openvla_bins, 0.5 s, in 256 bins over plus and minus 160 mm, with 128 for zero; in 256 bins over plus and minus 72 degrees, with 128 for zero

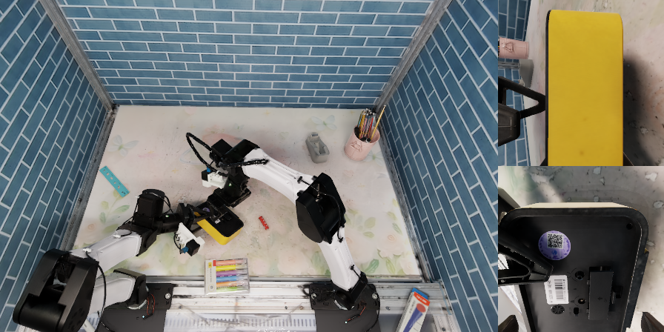R -79 140 870, -34 76 56, 57 -31 76, 90. L -143 171 883, 82 2 57, -36 79 49, 41. Camera 909, 2 -52 -85

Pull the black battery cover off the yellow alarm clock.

134 125 137 127 127 128 249 128 128 128 128 128 128 0
